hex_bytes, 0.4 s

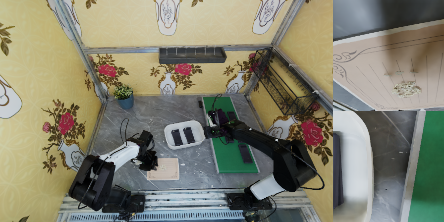R 246 762 467, -9 88 47, 99 1 16, 61. L -74 822 286, 40 91 -11, 26 1 97, 19. Camera 871, -1 77 64, 100 2 0

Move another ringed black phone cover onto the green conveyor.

8005D07F682F80B787577800800800800800800C8E
